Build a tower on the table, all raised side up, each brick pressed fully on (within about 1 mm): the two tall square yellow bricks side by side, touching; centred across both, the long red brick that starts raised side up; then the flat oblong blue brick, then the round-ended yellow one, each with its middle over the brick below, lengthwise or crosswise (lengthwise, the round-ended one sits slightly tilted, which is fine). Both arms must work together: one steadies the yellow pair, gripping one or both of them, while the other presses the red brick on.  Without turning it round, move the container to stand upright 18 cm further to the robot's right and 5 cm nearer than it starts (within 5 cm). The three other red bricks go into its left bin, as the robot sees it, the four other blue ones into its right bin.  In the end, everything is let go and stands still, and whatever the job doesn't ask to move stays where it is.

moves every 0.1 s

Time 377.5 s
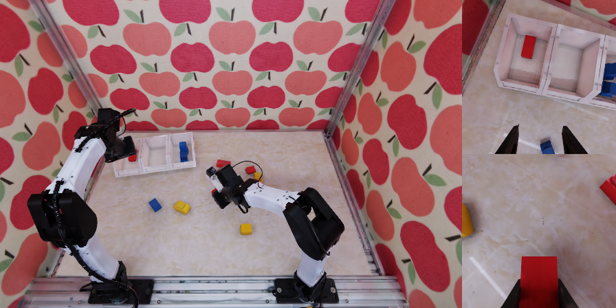C551 R482703365458580543571500570031 L394671392486587547593496536046

R456491523504503502490
R466492517503502502490
R468494516503503502490
R466494517503503501490
R456495520503503501490
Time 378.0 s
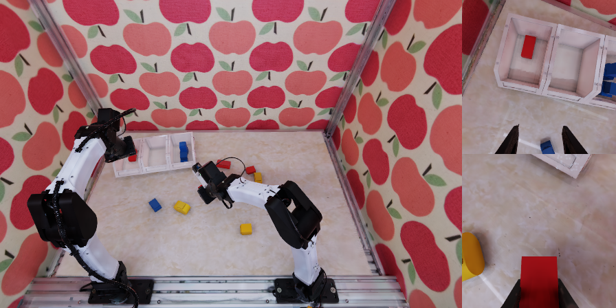C551 R467703369458579544572500570031 L394671392486587547593496536046

R465494516503502501490
R467496515503503501490
R467498516503503501490
R458499520503503502490
R467498515503502501490
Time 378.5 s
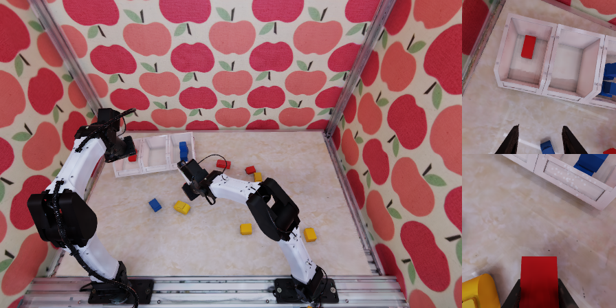C551 R452704374457578545572500570031 L394671392486587547593496536046

R468500514502502501490
R467501515502503501490
R459502518503503502490
R469503513503502501490
R474505509
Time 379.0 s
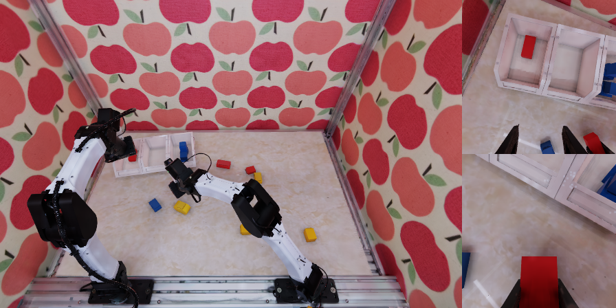C551 R439707377456577546572500569031 L394671392486587547593496536046

R478505510
R477504513502502501490
R480504511502502501490
R487503507
R491504506502502501490
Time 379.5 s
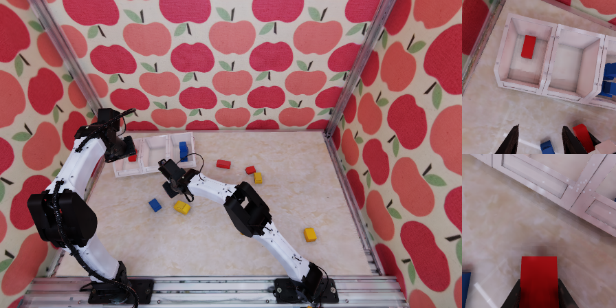C551 R432710380456577546572500569031 L394671392486587547593496536046

R493504506502502501490
R493505507503502501490
R492506507503502501490
R492502507503502502490
R491500508504501503490
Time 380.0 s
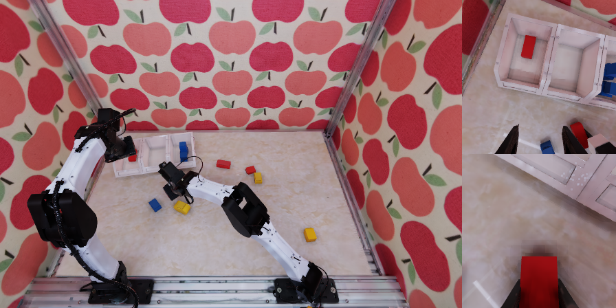C551 R433714379458579545573500569031 L394671392486587547593496536046

R491498509504501503490
R491499508504501503490
R492500508504501503490
R493498508504501503490
R493498507504501502490
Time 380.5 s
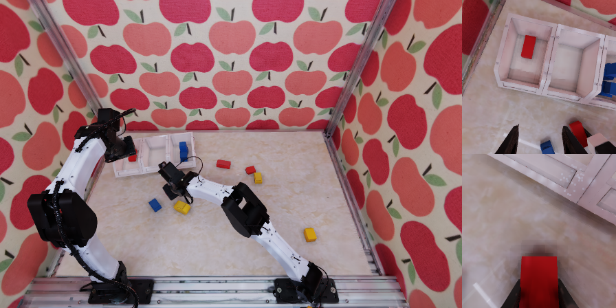C551 R432714380457578546573500569031 L394671392486587547593496536046

R494499506503501502490
R495500506503501502528
R495499506503501502528
R496498504502501501521
R497496503
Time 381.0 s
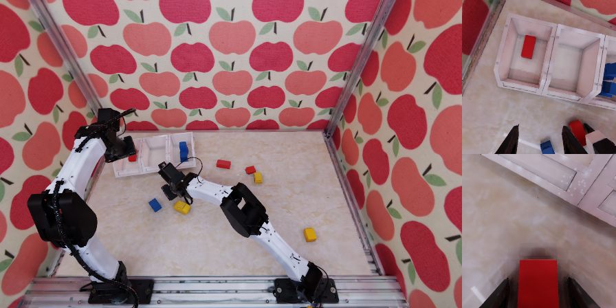C551 R431716381456576548573499568058 L394671392486587547593496536046

R497495502
R499496501
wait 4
R503492497
R505484495
R507476493
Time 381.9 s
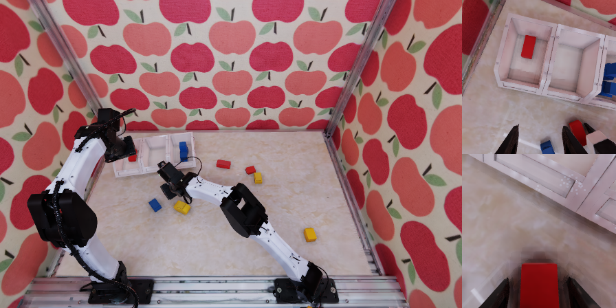C551 R430715381456576548574499568058 L394671392486587547593496536046

R509467490
R518456489500501501500
R526449489501503501500
R527453492501503501500
R532458496501504501500 L509501498500498500512
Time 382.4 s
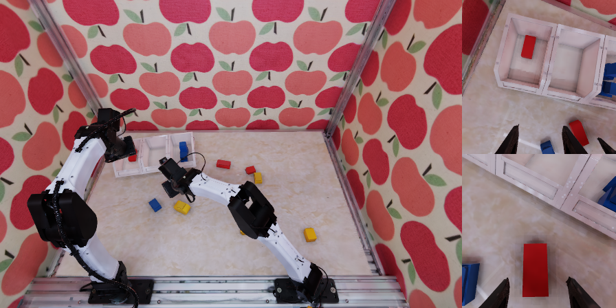C551 R436703377457576549574500567058 L394671392486587547593496536049

R539466497500505501500 L517502495499496500512
R547471496499506500500 L523504492498495500507
R536474501500505500500 L518504491498496499500
R535471503501505502500 L518512488498493499500
R537472501501505502500 L521519486497491500500
